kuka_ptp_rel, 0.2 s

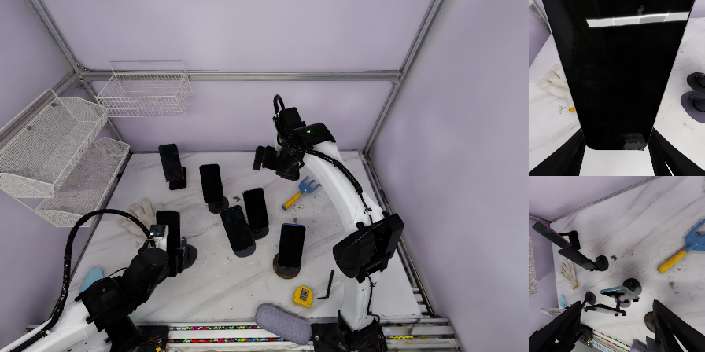R joints 23 112 122 -70 -12 31, 413 -87 252, 36 37 -85, -1 -91 -41, 92. L joints -42 40 21 -26 -33 -23, 224 220 108, 80 -1 -60, -5 -100 -6, 71. Camera -57 -62 795, 64 -1 -77, -1 -100 1

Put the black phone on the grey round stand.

R: PTP_REL {A1 -0.02, A2 0.25, A3 0.52, A4 -0.37, A5 -0.12, A6 -0.19}
R: GRIP(92.4)
L: PTP_REL {A1 -0.36, A2 -0.16, A3 -0.13, A4 0.18, A5 -0.32, A6 -0.15}
L: GRIP(57.0)
